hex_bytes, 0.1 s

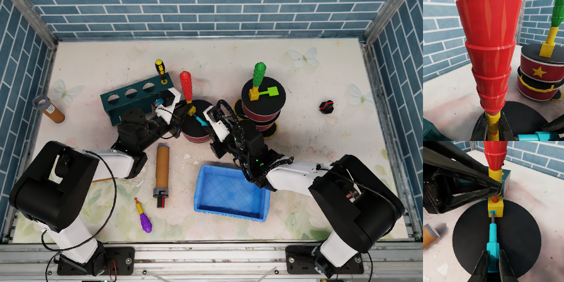R -16 760 348, -65 41 64, 71 0 71, 13. L -74 722 403, 70 14 70, 70 0 -71, 14. Camera 845, -1 93 37, 100 1 0

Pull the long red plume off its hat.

800800800800800800FFF81E8007FB800800800DE6
